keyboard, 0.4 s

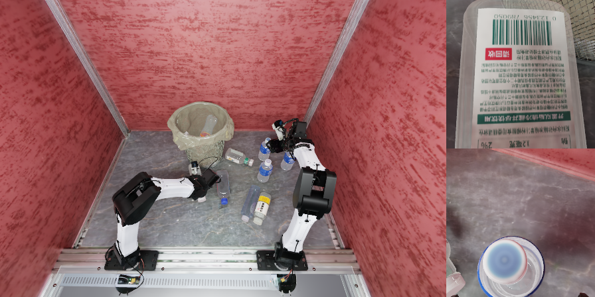R 267 718 631, -31 68 67, 91 2 41, 69. L -128 857 486, -20 71 68, 97 2 26, 83. Camera 885, 1 77 64, 100 -1 0

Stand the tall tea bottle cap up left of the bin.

R> a74 f22 s40 k4 q26 l4 z15 L> r1 x42
